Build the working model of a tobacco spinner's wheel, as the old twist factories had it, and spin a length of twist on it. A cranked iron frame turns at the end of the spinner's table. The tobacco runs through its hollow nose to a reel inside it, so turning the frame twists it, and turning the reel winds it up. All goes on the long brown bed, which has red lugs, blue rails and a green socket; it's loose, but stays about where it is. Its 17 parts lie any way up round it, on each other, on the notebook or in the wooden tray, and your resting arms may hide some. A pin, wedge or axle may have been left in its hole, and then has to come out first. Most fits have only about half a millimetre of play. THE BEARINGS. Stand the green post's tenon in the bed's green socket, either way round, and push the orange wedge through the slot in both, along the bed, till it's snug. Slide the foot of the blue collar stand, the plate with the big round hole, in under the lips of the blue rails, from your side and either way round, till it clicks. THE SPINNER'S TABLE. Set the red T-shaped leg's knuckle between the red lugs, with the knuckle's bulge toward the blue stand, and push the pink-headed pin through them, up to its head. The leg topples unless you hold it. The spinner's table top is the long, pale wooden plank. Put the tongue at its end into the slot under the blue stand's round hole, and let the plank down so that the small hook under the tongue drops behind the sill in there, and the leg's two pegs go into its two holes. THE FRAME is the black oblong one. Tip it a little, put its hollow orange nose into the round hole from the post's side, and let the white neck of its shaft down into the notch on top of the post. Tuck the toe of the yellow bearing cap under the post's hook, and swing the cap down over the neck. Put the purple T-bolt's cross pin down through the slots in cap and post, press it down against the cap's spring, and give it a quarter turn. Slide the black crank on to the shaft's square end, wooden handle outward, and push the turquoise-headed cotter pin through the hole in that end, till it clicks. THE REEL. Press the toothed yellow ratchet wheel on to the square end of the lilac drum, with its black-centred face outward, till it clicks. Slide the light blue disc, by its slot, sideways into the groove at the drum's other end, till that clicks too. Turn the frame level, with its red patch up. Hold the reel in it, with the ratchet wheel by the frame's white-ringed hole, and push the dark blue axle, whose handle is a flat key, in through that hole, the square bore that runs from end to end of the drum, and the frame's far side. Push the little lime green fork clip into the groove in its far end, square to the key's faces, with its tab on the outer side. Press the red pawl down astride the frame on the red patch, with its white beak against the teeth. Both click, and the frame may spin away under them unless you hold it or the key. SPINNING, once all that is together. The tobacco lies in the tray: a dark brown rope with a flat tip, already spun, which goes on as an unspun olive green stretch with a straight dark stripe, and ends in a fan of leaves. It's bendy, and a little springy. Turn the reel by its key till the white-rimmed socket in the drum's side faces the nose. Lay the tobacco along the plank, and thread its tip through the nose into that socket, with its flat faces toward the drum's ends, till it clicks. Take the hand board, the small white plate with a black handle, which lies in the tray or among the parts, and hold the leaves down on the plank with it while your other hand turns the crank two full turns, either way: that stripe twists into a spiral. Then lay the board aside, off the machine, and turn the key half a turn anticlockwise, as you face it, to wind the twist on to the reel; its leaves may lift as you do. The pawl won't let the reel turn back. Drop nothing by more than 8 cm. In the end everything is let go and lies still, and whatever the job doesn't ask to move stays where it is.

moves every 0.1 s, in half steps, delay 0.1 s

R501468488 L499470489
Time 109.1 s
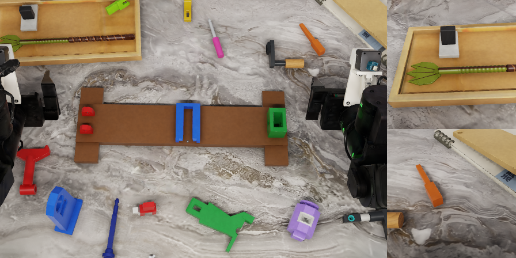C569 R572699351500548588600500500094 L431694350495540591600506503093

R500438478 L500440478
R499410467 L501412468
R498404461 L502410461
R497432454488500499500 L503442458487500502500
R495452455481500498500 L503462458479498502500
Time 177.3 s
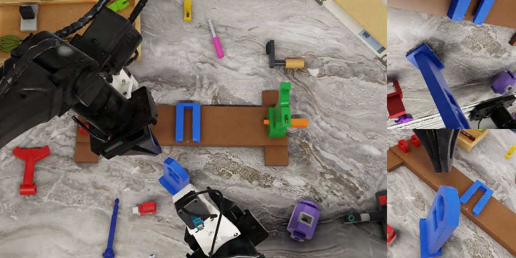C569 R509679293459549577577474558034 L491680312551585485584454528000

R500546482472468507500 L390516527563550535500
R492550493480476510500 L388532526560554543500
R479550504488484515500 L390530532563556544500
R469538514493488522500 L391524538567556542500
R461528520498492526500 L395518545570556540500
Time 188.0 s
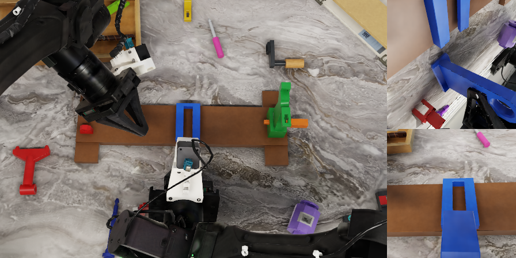C569 R503693311500547588600504498012 L487688321563562454567426492000

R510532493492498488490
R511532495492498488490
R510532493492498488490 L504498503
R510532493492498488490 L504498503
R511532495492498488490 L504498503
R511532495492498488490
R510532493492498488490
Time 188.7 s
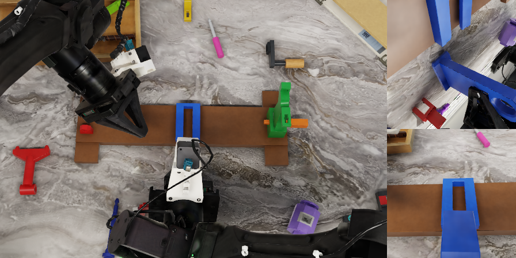C569 R503693311500547588600504498012 L487688321563562453567426492000

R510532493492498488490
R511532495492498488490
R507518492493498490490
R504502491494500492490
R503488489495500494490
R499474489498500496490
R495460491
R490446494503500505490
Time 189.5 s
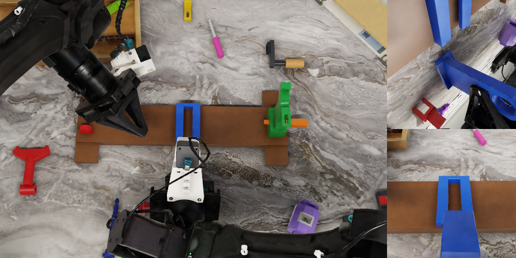C569 R505693310503549587600499498012 L487688321563562453567426492000

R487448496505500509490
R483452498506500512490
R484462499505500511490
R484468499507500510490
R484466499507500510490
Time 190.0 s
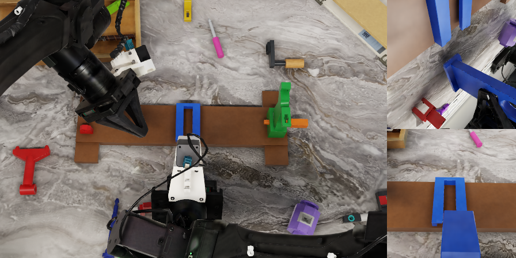C569 R505691310503550587600497498012 L487688321563562453567426493000

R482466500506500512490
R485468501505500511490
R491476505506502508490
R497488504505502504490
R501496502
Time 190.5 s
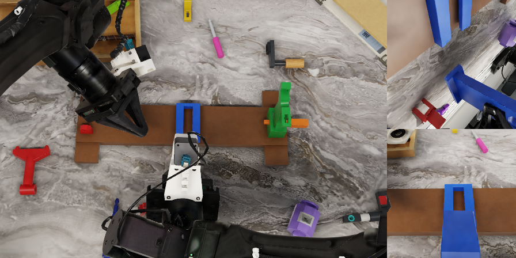C569 R503687309500549587600502499012 L487688321563562453567426492000

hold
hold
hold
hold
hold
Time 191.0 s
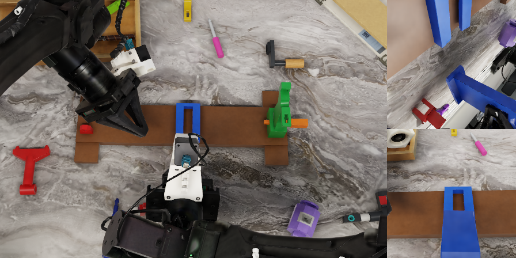C569 R503686310500548588600503498012 L487688321563562453567426492000

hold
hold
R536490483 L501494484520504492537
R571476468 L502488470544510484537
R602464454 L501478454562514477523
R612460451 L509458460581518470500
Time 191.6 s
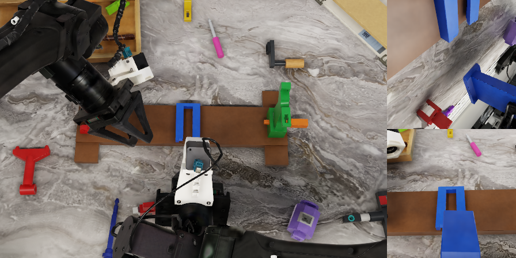C569 R510682306498547588600506499012 L486689315564564457565425485035

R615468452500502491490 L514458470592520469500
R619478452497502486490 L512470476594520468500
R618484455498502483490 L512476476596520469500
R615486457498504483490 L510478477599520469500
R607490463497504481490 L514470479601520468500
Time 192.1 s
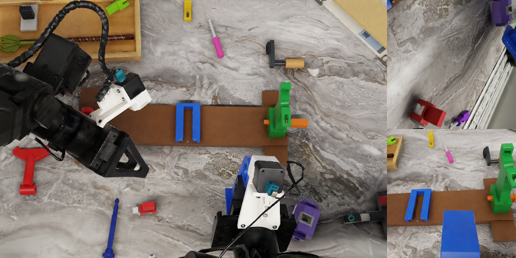C569 R527672297495546589599511500012 L486684302573565481546432443035

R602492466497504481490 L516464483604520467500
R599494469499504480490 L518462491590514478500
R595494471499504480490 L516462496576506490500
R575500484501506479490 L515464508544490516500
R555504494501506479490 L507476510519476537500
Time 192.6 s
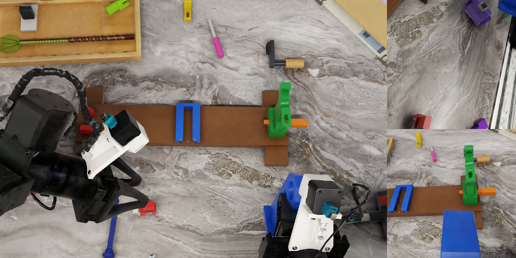C569 R539668290494547588599511500012 L488679294580561499532457415035

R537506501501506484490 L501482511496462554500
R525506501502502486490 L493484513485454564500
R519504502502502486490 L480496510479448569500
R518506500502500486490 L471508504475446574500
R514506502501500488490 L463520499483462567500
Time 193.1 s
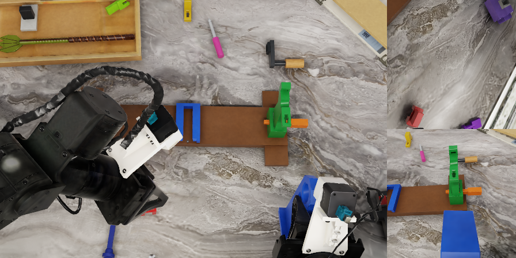C569 R543668290498547588600508498012 L494673294557582506555467423035

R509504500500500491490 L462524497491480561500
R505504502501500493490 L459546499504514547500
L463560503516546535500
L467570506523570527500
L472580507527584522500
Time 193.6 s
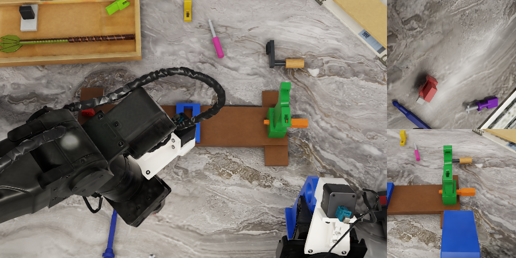C569 R545668290500547588600503498012 L490680292529596500561481423035

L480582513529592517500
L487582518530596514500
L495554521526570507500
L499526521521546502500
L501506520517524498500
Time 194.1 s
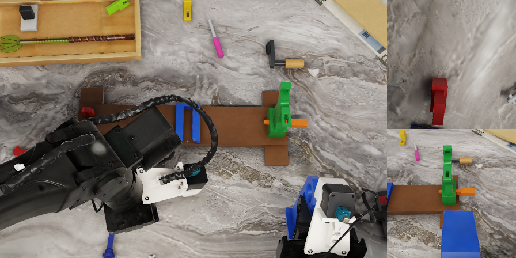C569 R545668290500547588600503498012 L487695291518598496520492402035

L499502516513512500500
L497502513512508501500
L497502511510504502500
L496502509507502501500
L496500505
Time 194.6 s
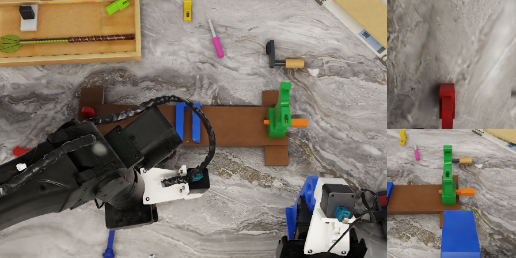C569 R545668290500547588600503498012 L487695293518598499512497401035

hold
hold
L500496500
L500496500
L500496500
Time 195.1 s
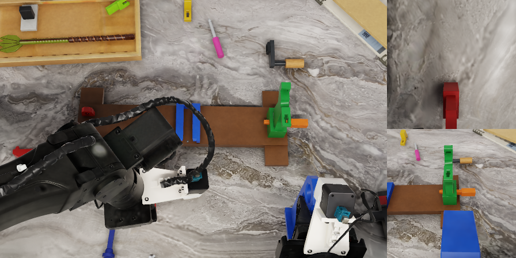C569 R545668290500547588600503498012 L487696293518598501511499401035

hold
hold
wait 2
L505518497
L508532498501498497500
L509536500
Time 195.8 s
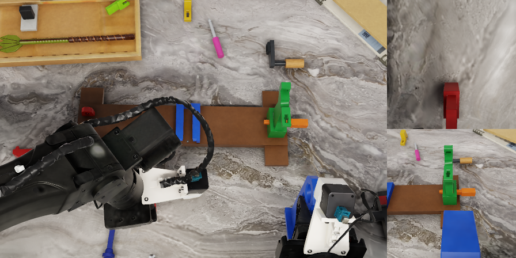C569 R545668290500547588600503498012 L487696293518598501511499401035

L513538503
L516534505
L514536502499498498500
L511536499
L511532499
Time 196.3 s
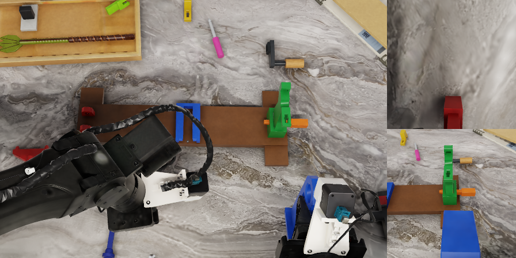C569 R545668290500547588600503498012 L488701294520598503512500401035

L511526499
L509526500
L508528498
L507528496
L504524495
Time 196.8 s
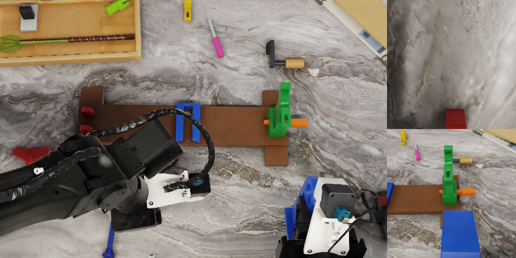C569 R545668290500547588600503498012 L489704294521598503512501401035

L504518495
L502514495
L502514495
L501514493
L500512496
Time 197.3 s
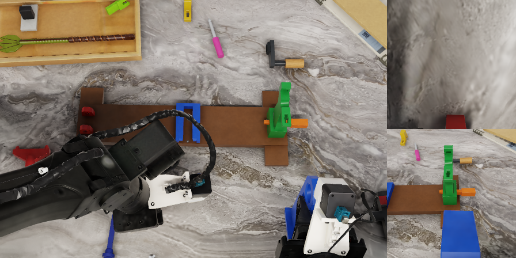C569 R545668290500547588600503498012 L489705294521598503512501401035

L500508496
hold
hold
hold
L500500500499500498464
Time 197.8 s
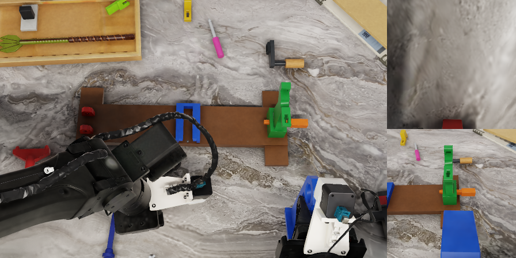C569 R545668290500547588600503498012 L489706294520598502513500401035

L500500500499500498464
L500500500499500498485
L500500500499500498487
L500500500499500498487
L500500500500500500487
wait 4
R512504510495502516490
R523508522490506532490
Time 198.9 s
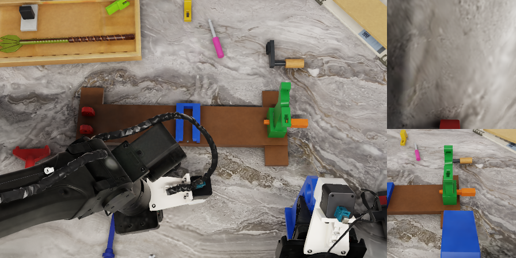C569 R545669290500547588600503498012 L489707294520598502513500401013

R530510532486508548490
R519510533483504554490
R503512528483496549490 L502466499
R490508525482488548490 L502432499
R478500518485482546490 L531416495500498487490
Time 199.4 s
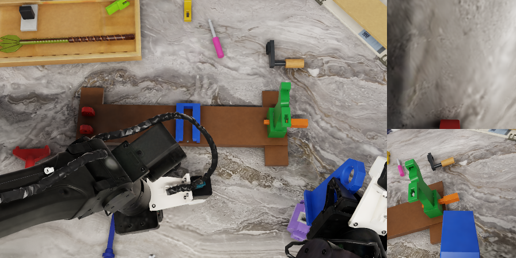C569 R558671298499552585592533480011 L489706293519598501513498401013

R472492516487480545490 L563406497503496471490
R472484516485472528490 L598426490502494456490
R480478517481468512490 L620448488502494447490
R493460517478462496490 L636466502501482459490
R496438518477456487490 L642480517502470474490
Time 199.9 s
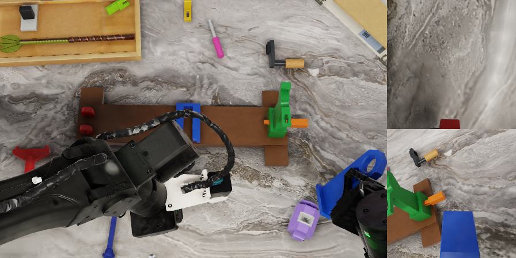C569 R566673301498564576588537471011 L504695291539592502514496401013

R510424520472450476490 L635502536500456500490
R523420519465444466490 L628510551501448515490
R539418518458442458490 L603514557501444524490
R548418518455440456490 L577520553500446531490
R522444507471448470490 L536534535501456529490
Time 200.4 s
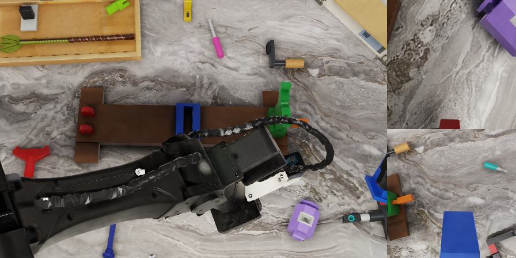C569 R578660306506582557596511475011 L529698296535593506534493406013

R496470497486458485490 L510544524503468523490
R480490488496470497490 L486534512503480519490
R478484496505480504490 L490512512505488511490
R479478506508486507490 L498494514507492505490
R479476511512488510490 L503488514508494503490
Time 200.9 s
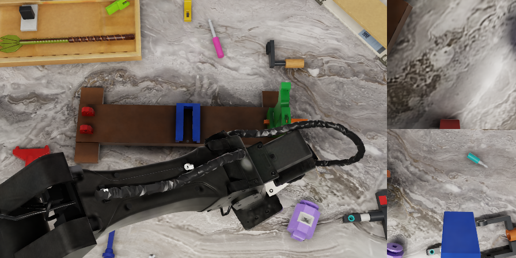C569 R582658305509589545599495490012 L532706298524597508548495413013

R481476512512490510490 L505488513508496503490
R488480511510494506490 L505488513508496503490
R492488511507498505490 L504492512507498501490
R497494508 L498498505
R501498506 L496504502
